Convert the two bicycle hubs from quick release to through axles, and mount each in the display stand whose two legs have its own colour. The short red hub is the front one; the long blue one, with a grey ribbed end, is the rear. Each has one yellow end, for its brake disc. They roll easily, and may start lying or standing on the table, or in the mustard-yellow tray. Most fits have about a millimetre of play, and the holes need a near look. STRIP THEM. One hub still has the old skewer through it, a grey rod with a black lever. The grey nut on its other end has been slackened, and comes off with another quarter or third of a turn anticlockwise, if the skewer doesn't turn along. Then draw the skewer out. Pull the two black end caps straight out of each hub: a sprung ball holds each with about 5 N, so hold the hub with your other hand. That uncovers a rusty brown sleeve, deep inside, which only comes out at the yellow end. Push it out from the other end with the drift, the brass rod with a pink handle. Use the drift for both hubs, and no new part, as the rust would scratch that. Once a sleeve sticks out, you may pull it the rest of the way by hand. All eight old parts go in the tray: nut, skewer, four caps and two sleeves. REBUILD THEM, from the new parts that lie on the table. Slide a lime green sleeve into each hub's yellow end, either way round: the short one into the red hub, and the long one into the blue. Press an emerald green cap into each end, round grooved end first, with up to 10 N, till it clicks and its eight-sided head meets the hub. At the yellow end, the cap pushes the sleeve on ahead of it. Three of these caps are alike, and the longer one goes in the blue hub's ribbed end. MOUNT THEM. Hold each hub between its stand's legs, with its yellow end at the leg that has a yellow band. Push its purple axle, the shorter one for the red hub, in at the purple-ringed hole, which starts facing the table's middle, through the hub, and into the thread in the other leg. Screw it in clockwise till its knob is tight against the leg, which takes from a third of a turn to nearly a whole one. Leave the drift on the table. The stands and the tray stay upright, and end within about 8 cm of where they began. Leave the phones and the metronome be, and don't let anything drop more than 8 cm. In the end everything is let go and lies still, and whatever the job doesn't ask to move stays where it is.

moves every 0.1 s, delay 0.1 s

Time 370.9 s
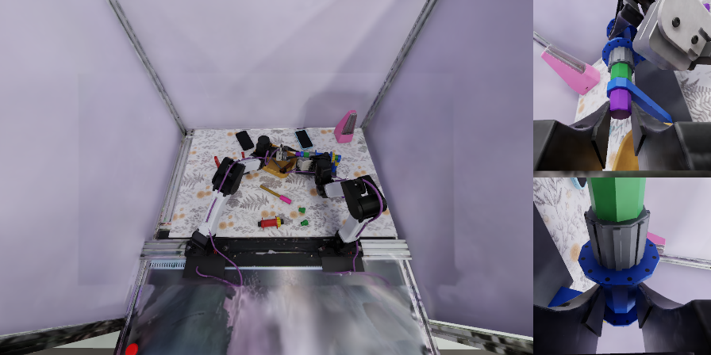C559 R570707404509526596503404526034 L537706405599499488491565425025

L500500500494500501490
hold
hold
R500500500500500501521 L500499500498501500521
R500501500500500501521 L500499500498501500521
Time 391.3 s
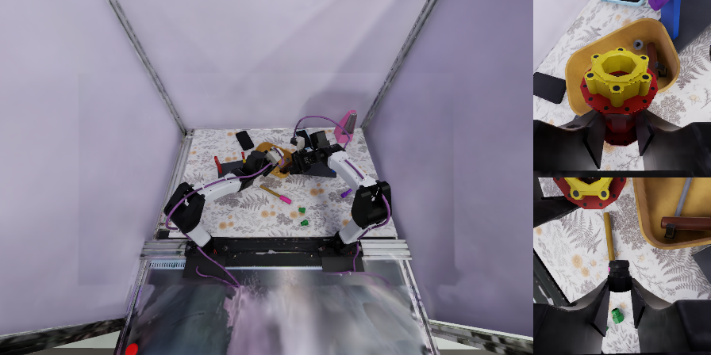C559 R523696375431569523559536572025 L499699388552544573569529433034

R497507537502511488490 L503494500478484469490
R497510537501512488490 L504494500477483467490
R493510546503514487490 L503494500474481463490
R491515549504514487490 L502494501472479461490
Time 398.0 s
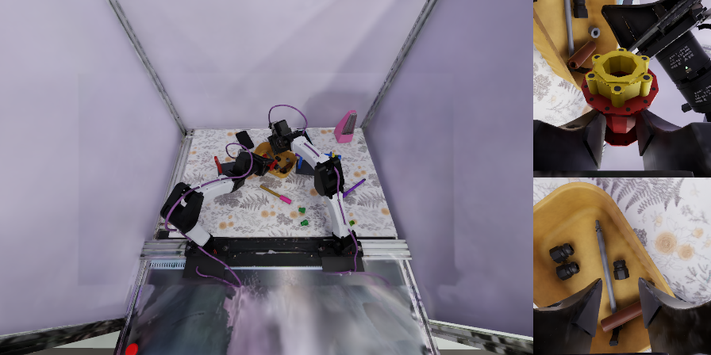C559 R510713419473579555589499545045 L500697387553544573525410536034

R537442464499486506500
R533458458499484506500
R523477454497483505500
R510495465496486503500
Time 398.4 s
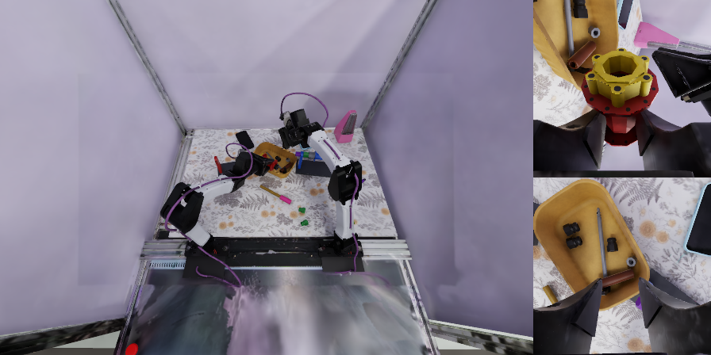C559 R521693411463576554585504552045 L500697387553544573525410536034

R505502464496486503500
R504504460497486504500
R505503452498485505500
R503494466501488506500
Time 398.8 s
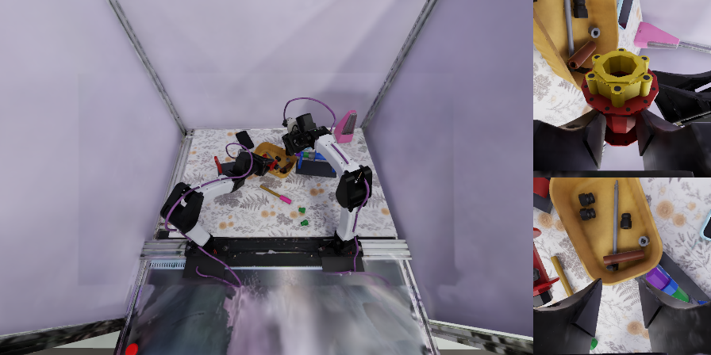C559 R524694399456578544578509562045 L500697387553544573525410536034

R497492470504488507500
R491499469503488507500
R489510459501487507500
R489509468501489505500
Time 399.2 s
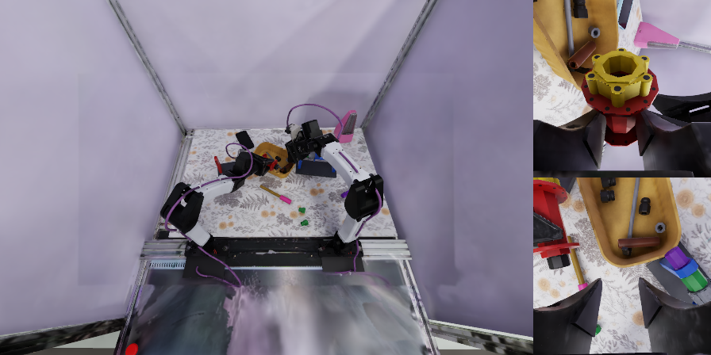C559 R525692388448575540572513569045 L500697387553544573525410536034

R481507470502489506500
R474507472503488507500
R473513469502489507500
R471511478501491506500
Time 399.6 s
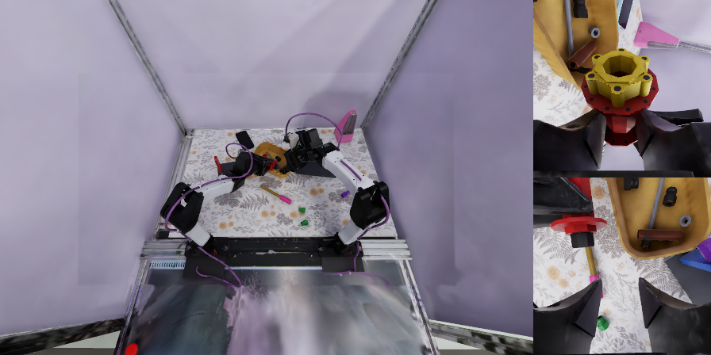C559 R521695378442573535565516575045 L500697387553544573525410536034

R470506491502493505500
R475502500502496505500
R479504505501498504500
R482506509
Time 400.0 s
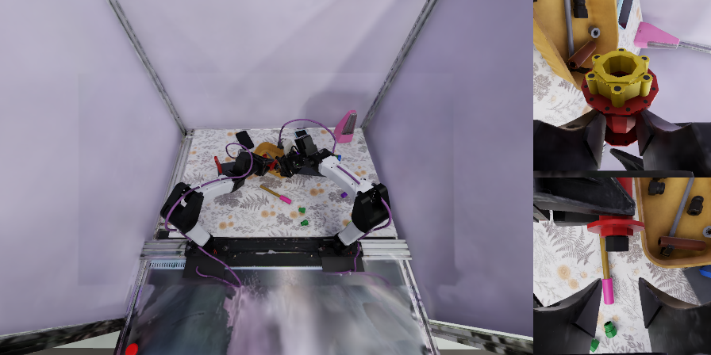C559 R514696374437571533559516579045 L500697387553544573525410536034

R483508511
R483506511
R484501512
R485499512
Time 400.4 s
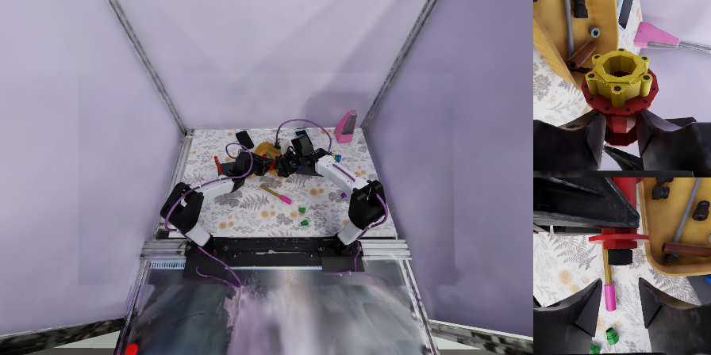C559 R511698375437571531559517579045 L500697387553544573525410536034

R486499512
R486501512
R489503510
R492504508
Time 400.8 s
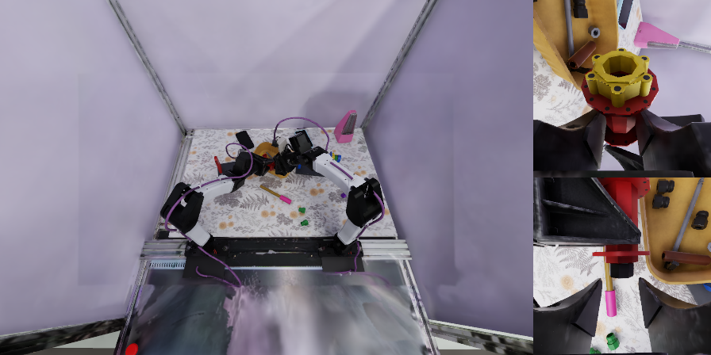C559 R507697377436570531558518579045 L500697387553544573525410536034

R494504506
R494503506
R494503506
R495503506
R495503506
R497501504
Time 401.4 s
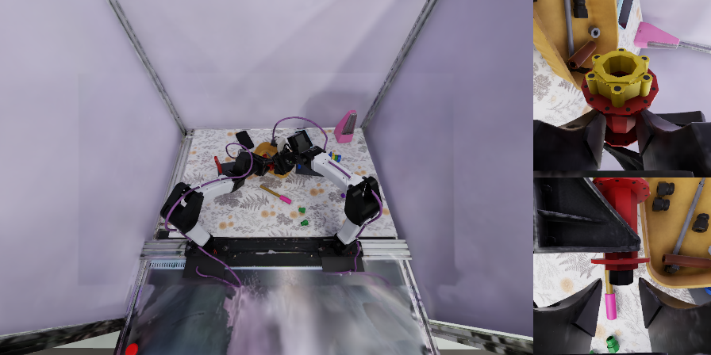C559 R507698378436570531558518579045 L500697387553544573525410536034

R498499503
R499498501
hold
hold
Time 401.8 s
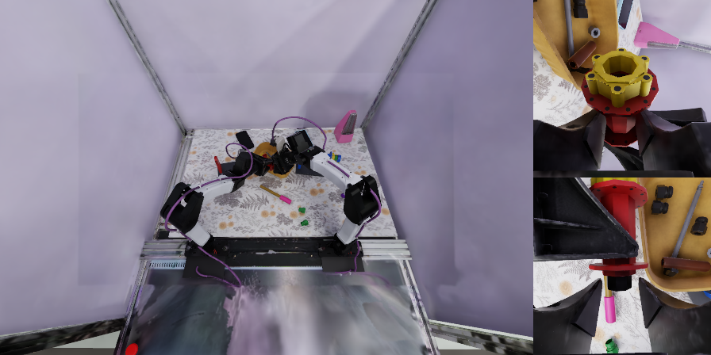C559 R506698379436570532558517579045 L500697387553544573525410536034

hold
hold
R501500499499500500460
R500500499499500500460
R500500499499500500468
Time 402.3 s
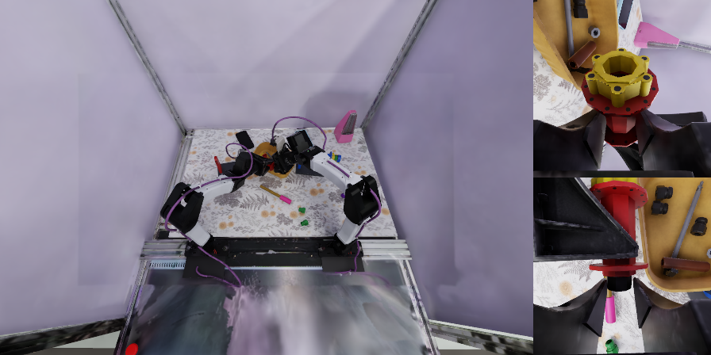C559 R506698379436569532559517579029 L500697387552544573525410536034

R501500499500499500475
R500500499500499500475
R500500499500499500475
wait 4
R504500497
R508500496
R512501493
R514501488
R518501485
R522501483
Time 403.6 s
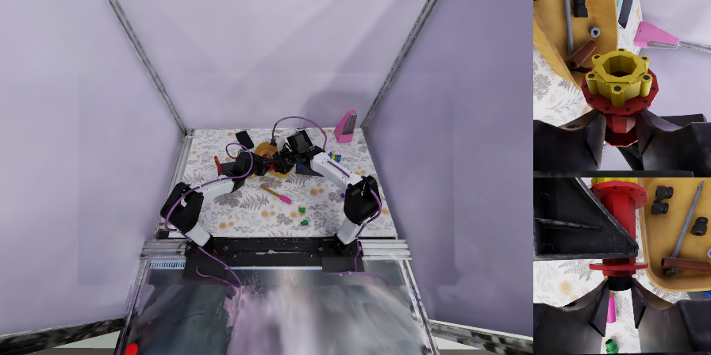C559 R506698378435569532558518579026 L500697386553544573525410536034

R523501483
R524502483 L496501503
R525502483 L494501505
R524502483499501499490 L495501505
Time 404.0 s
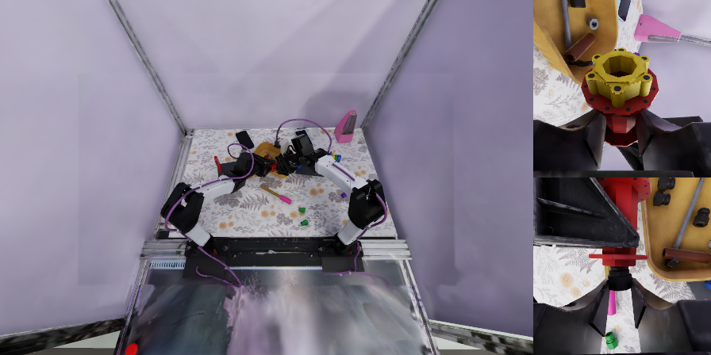C559 R511698375435569531557518580026 L501697385555544571526410535034

R523502484 L497501502
R523503484
R526500498498500498490 L502500498
R528494512499499497490 L502501498
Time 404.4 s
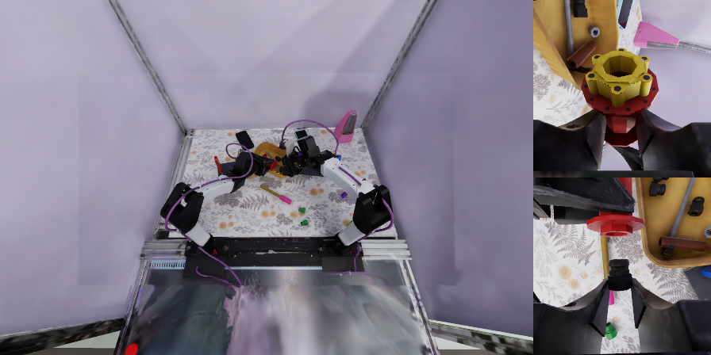C559 R516696373435569533558517579026 L500697387553544573525410536034

R523493514499499497490 L502500498
R515490525500498498490 L502500498
R509494528498497497490 L502500498
R508496534497497496490 L502501498
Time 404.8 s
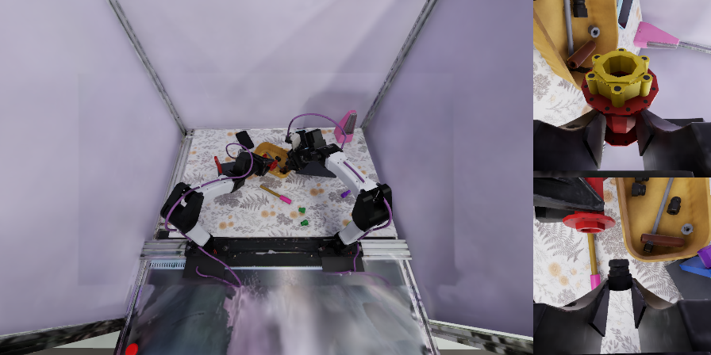C559 R522692380437570534559515579026 L500697387553544573525410536034

R504500538497497496490 L502501498
R499503536497497496490 L502501498
R495506534497497496490
R488514530496498495490
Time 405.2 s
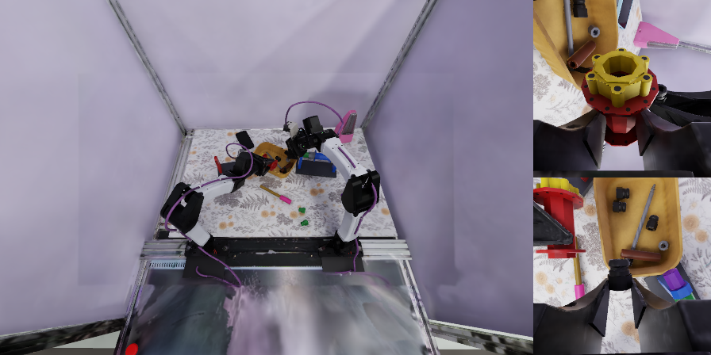C559 R520690396439572533558513580026 L500697387553544573525410536034

R483521526496498495490
R479526523496498495490
R477533517497499495490
R476537513498499495490
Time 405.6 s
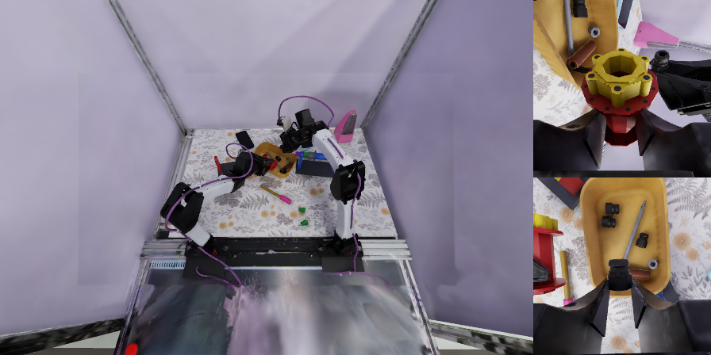C559 R515695405439573531557513581026 L500697387553544573525410536034

R478540511499500495490
R481540513501501496490
R484540514502502498490
R487538512502503499490
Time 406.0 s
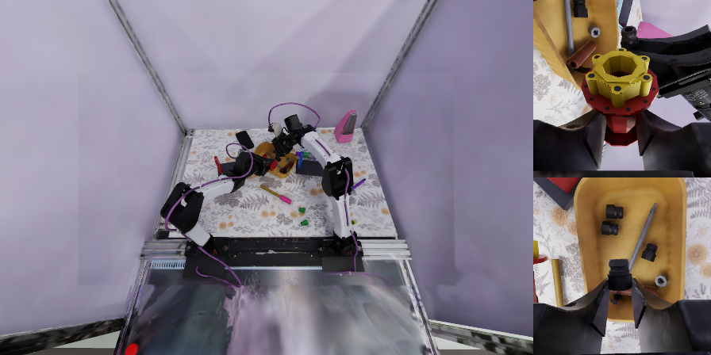C559 R508707407442577526554513583026 L500697387553544573525410536034

R493531508501503499490
R497534504500503499490
R500534501499503498490
R501534500498503498490
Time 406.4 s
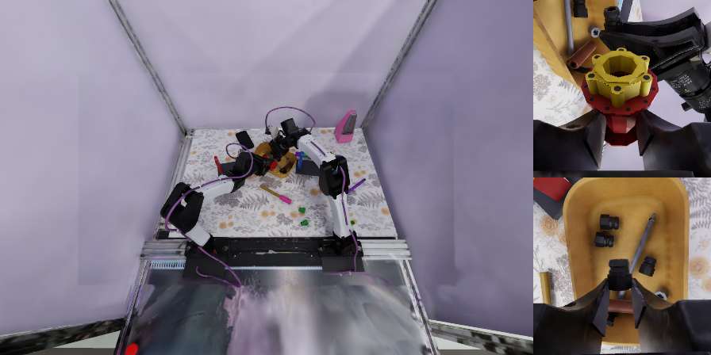C559 R505713410442576529555510583026 L500697387553544573525410536034

R501531499498503498490
R501526499498502499490
R502525497498502499490
R502524497498502499490
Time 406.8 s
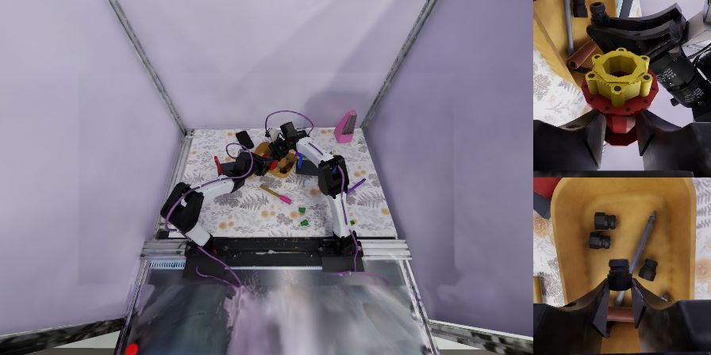C559 R504718410442576529555510583026 L500697387553544573525410535034

R502525496498502498490
R502525496497502498490
R502526496497502498490
R503524495497502498490
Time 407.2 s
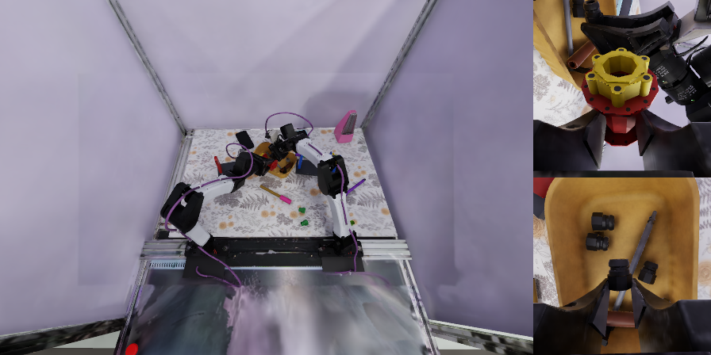C559 R504721411442575530555510583026 L500697387553543573525410535034

R503522494497502498490
R503519494497502498490
R503516495497502498490
R503516495497502498490
